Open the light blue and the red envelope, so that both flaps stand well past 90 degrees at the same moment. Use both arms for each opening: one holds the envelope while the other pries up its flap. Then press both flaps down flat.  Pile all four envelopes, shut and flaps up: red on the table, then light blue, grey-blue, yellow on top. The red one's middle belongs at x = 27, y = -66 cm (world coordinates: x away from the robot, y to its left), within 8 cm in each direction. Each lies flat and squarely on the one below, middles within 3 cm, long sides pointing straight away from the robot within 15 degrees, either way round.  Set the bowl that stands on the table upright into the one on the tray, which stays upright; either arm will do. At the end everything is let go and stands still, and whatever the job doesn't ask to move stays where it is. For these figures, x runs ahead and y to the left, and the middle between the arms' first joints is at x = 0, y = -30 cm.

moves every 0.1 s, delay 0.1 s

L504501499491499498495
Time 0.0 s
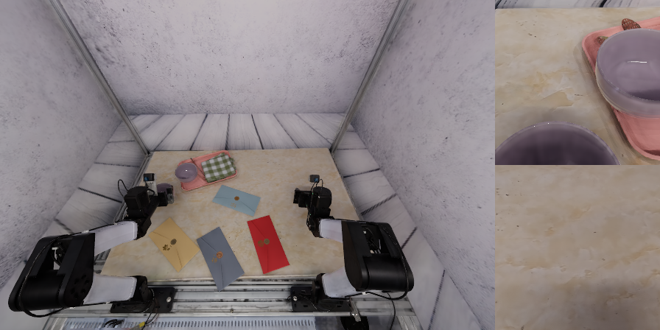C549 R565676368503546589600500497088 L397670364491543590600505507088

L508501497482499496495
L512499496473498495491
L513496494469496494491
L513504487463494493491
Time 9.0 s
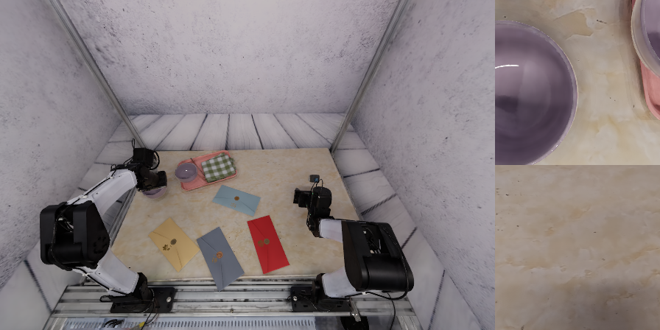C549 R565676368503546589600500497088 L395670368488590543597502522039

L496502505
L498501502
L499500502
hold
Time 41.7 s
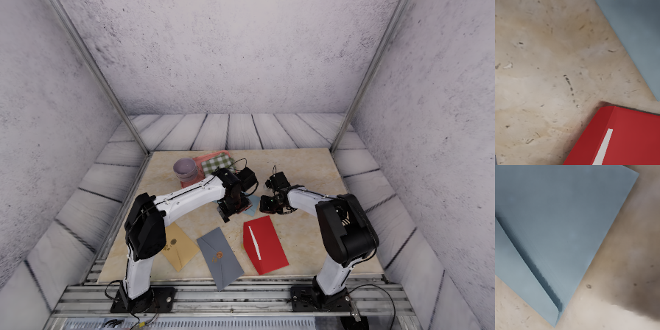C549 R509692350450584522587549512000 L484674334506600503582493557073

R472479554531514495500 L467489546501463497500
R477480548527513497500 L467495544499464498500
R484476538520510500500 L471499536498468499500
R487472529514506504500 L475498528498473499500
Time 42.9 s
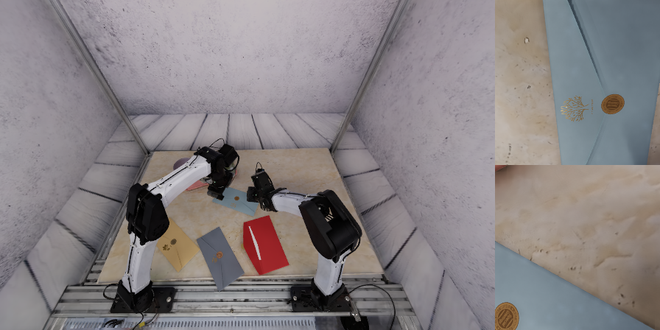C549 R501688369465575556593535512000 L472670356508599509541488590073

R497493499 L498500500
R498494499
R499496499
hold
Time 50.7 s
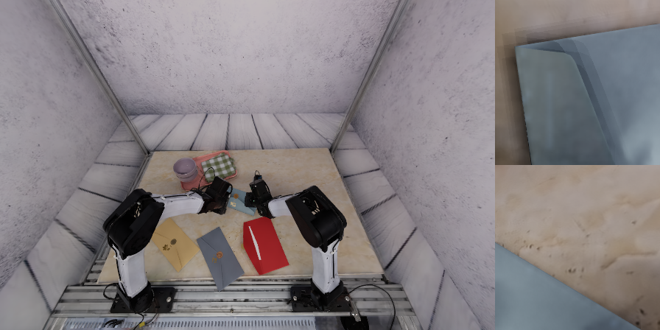C549 R497698370461571559591537516000 L471695360521584550532446578044

R503508495497500498500 L501488501508500498518
R503508495497500498500 L501489501505500499518
R503508495496500498500 L500491499502501500512
R504509495496500498500 L499495495
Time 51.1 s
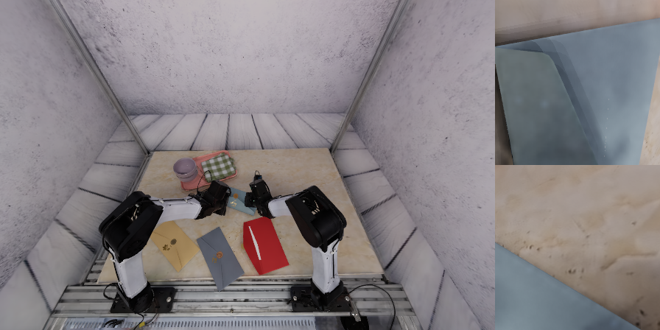C549 R497698370461571559591537516000 L472693361523578558529438572061

R503509495496500498500 L499495495
R503508495497500498500 L499496495
R503508495497500498500 L500495497493501503500
R503508495497500498500 L501494499488501505500
R503508495496500498500 L501496500481501507500
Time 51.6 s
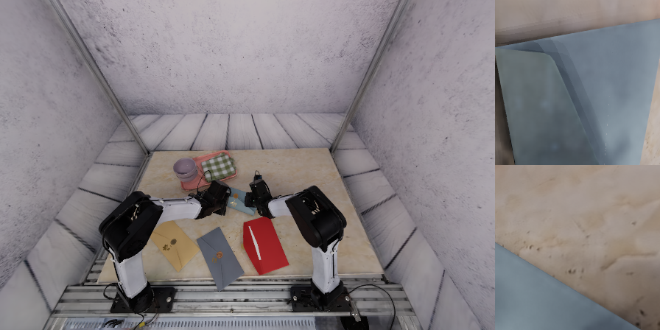C549 R497699370461571559591537516000 L471694361522580556531440574061

R504509494496500498500 L503498502478501506500
R504509495496500498500 L503499502476501505500
R503508495497500498500 L502499500475501505500
R503508495496500498500 L502499497474501506500
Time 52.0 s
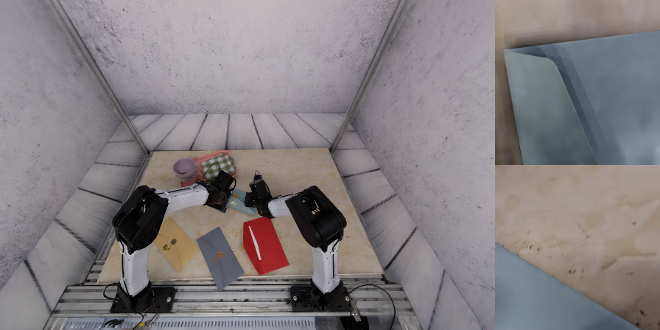C549 R497699370461571559591537516000 L471695361513592537536461585061

R503508495496500498500 L501500494473501506500
R503508495496500498500 L501499494475500505495
R503508495497500498500 L500498494476500505495
R503508495497500498500 L500496493483500502491
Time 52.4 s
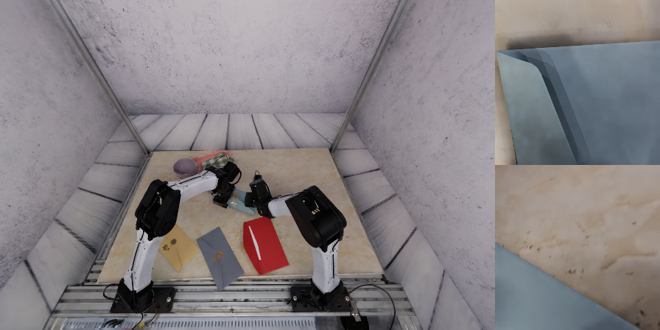C549 R497699370461571559591537516000 L472697362503599513538487591058

R503508495497500498500 L500494494490500500491
R503508495496500498500 L501492495495500498494
R503508495496500498500 L504491501499500497500
R503508495496500498500 L505491504500499496500
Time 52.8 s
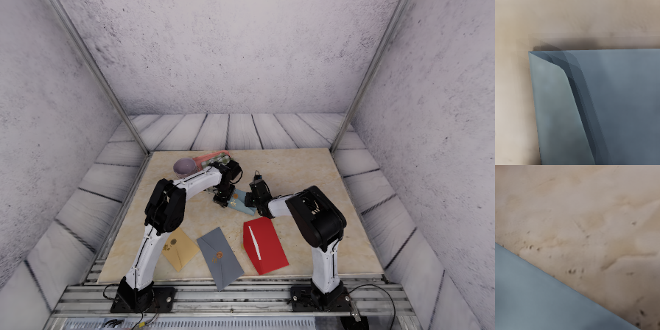C549 R497699370461571559591537516000 L470698359499600501539499592049

R503508495497500498500 L505492506501499496500
R503508495497500498500 L506492507502499496500
R503508495497500498500 L505493508502499497500
R503508495496500498500 L504495506502500498500
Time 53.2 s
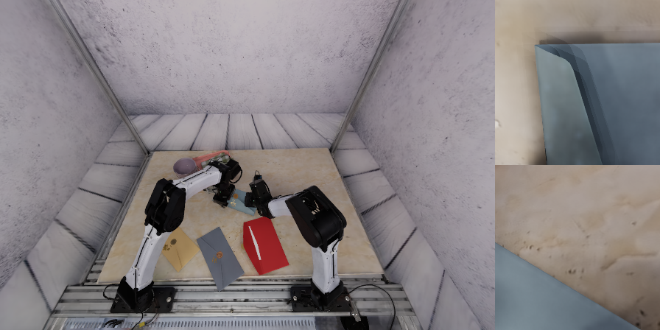C549 R497699370461571559591537516000 L471697359500600500539500592049

R503508495496500498500 L502497504
R503508495496500498500
R503508495497500498500
R503508495497500498500
R503508495497500498500 L499498498502500499500
R503508495496500498500 L498496494
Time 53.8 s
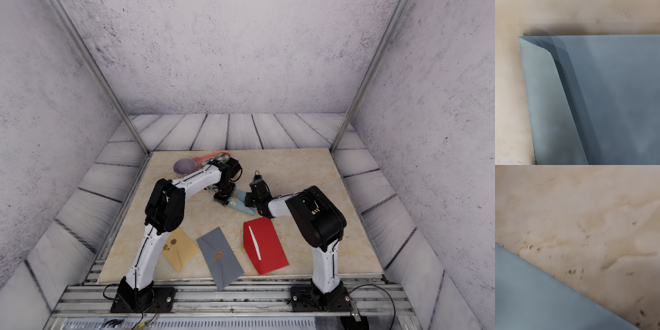C549 R497699370461571559591537516000 L472696360502600501538499592049

R503508494496500498500 L497492492
R503508495496500498500 L499481495503500499500
R503508495497500498500 L499479494503500499500
R503508495497500498500 L499477493503500499500
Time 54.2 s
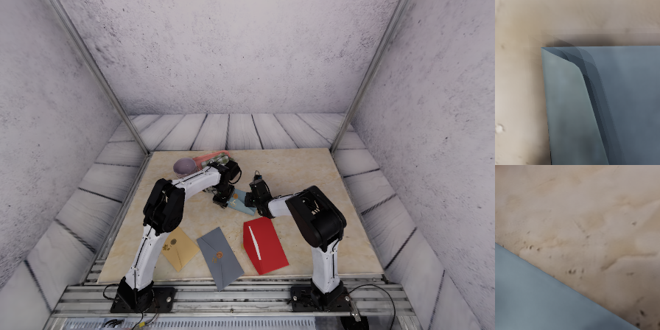C549 R497699370461571559591537516000 L470697358501600500538500592049

R503508495497500498500 L499476491503500499500
R503508495497500498500 L499477490503500499500
R503508495497500498500 L499480490503500499495
R503507495497500498500 L500482490503500499495
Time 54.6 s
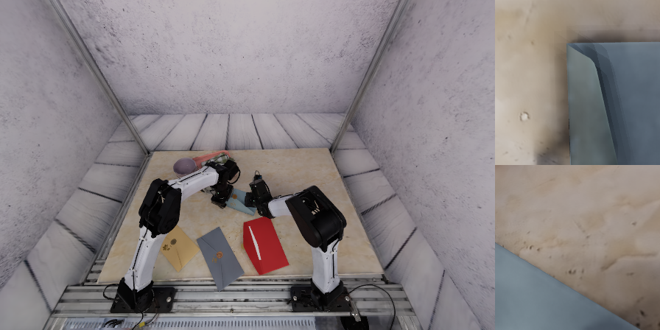C549 R497699370461571559591537516000 L469695356501600500538499592048

R503507495497500498500 L501484492503500499491
R503507495497500498500 L502484493504500498491
R503508495497500498500 L502485494504500498491
R503508495497500498500 L502485495504499498491
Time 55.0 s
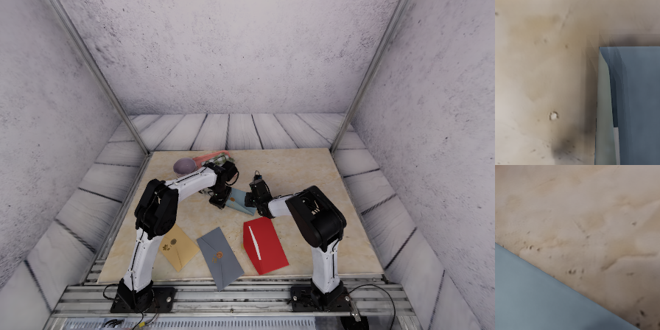C549 R497699370461571559591537516000 L467694354501600499538501592036

R503508495497500498500 L503485496504499498491
R503508495497500498500 L503485495504499498491
R503508495497500498500 L503485493504499498494
R503507495497500498500 L502486491504499498500
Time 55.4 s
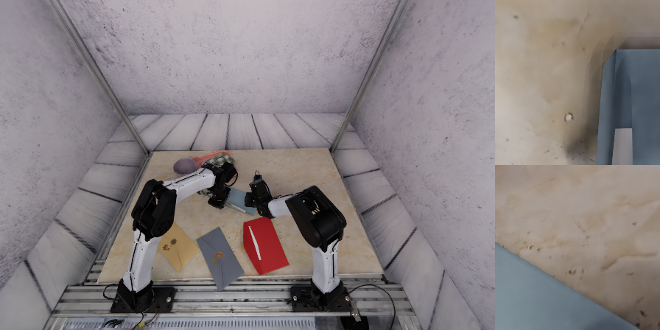C549 R497699370461571559591537516000 L466694352501600499538500592024

R503508495497500498500 L502486491504499498500
R503508495497500498500 L502486492504499498500
R503508495497500498500 L503487493504499498500
R503508495497500498500 L503487494504499498500
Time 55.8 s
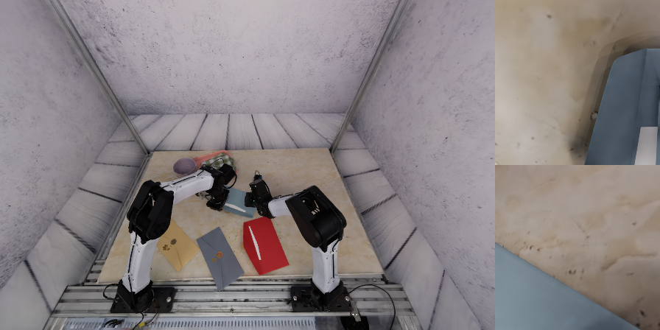C549 R497699370461571559591537516000 L465693349501600499539501592022

R503508495497500498500 L504487494504499498500
R503507495497500498500 L504487496504499498500
R503508495497500498500 L504487497504499498500
R503508495497500498500 L504487499504499498500
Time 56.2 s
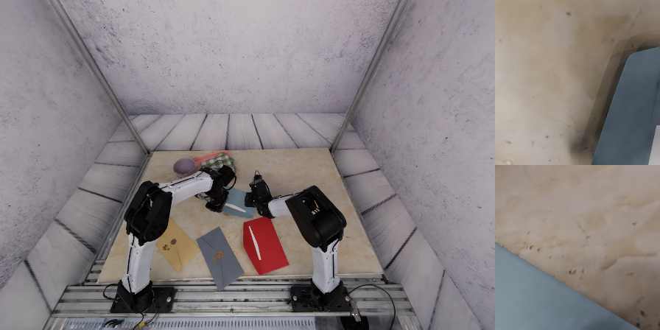C549 R497699370461571559591537516000 L465693347501600499539500592022

R503508495497500498500 L504482500504499498500
R503508495497500498500 L505476501504499498500
R503508495497500498500 L505471502504499498500
R503508495497500498500 L505467502504499498500
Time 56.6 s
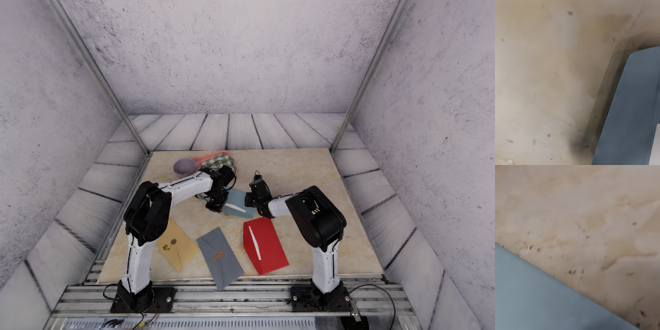C549 R497699370461571559591537516000 L465693347501600499539500592022

R503508495497500498500 L505461502504499498500
R503508495497500498500 L504458500504499498500
R503508495497500498500 L505454496507499497500
R503507495497500498500 L505451493510500496500
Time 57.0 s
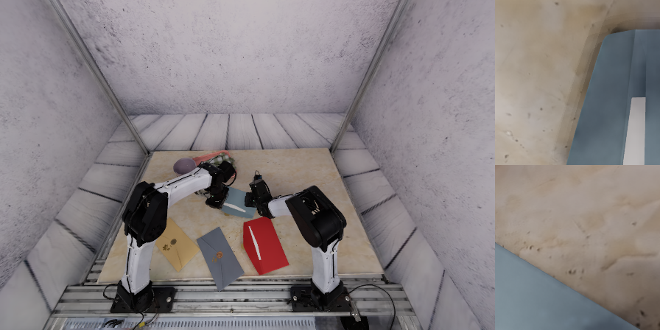C549 R497699370461571559591537516000 L466686349502600501538498592022

R503508495497500498500 L507458488518499494495
R503508495497500498500 L509470484525499493495
R503508495497500498500 L510484484530498491491
R503508495497500498500 L515488495534498489492
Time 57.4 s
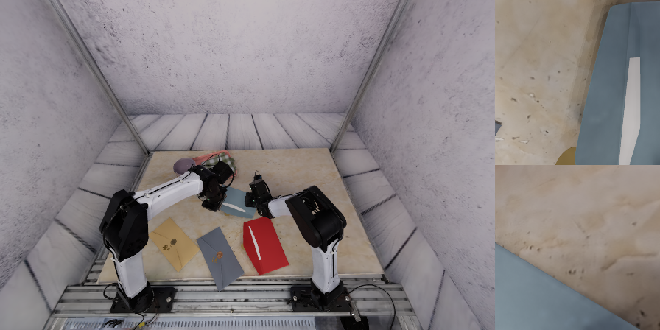C549 R497699370461571559591537516000 L466678342507599513540486591017

R503508495497500498500 L517486506536497487493
R503508495497500498500 L519483512535496486495
R503508495497500498500 L517479516528496488495
R503508495497500498500 L514478519521496490495
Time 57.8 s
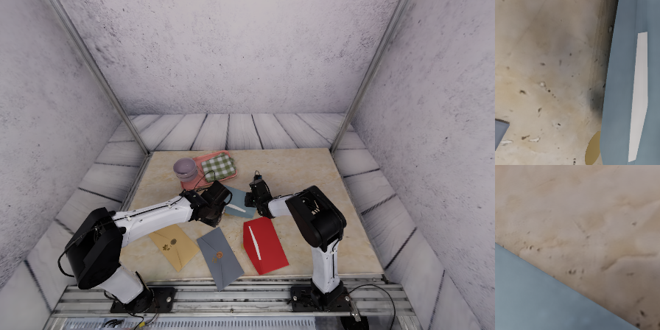C549 R497699370461571559591537516000 L468681336514592535540462583003

R503508495497500498500 L511477518515496492500
R503508495497500498500 L506481513511496494500
R503508495497500498500 L504484508508497496500
R503508495497500498500 L503486506507498496506
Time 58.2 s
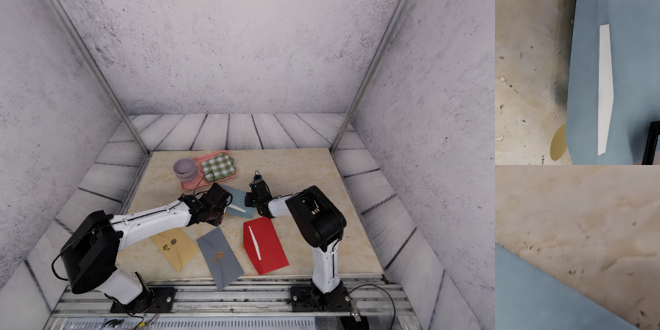C549 R497699370461571559591537516000 L471679339518588544536452580000

R503508495497500498500 L502488505506498497500
R503508495497500498500 L501492503503499498500
R503507495497500498500 L501497501
R503507495497500498500
